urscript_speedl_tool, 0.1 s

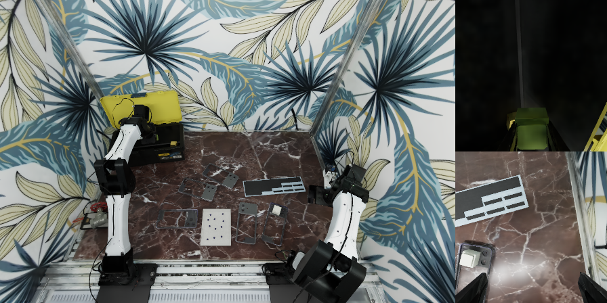R 370 724 348, 8 91 41, 98 -1 -17, 93. L -389 773 712, -7 87 49, -16 -50 85, 30. Camera 878, 0 78 62, 100 0 0

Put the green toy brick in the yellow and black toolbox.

speedl(in_tool([0.000, 0.000, 0.000, 0.00, 0.00, 0.00]), a=5) # right
rq_move(0) # right
speedl(in_tool([0.002, -0.034, 0.056, 0.11, 0.01, 0.01]), a=5) # left
rq_move(202) # left
